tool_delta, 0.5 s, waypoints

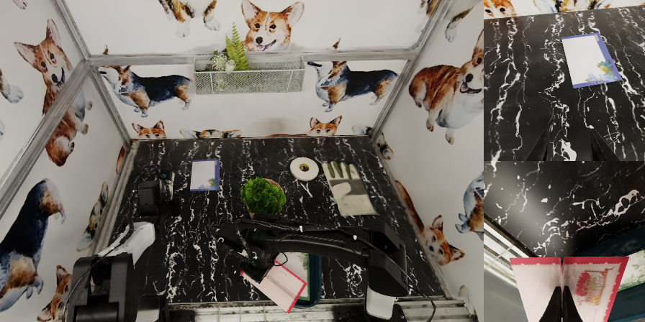R 48 782 241, 4 100 -1, 63 -2 78, 2. L -246 785 490, 9 63 77, 99 1 -12, 41. Camera 894, 0 77 64, 100 1 0

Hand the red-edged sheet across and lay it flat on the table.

R493527494504501617498 L456600415478496517501
